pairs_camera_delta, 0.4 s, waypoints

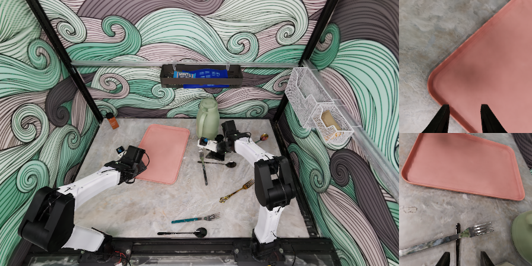R 43 101 928, -60 31 74, 12 -88 46, 39. L -309 169 900, -18 10 98, 81 -54 21, 39. Camera 877, 1 -65 -76

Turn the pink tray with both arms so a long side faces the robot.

R: position x=-49 y=+11 z=+14 rotation rx=+3.9 ry=-1.3 rz=-30.4 grip=-1 | L: position x=+10 y=+19 z=-11 rotation rx=-8.7 ry=-3.0 rz=-18.8 grip=-1
